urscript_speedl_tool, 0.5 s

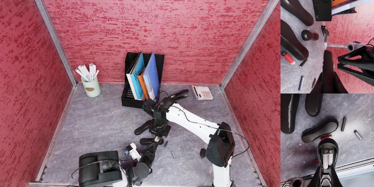R 99 770 357, -5 99 -11, 88 0 -47, 17. L 77 801 315, 46 13 88, 6 -99 12, 20. Camera 910, 1 76 65, 100 -1 0

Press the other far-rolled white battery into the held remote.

speedl(in_tool([-0.002, -0.003, 0.016, 0.01, -0.01, -0.01]), a=5) # right
rq_move(247) # right
speedl(in_tool([0.000, 0.000, 0.000, 0.00, 0.00, 0.00]), a=5) # left
rq_move(255) # left
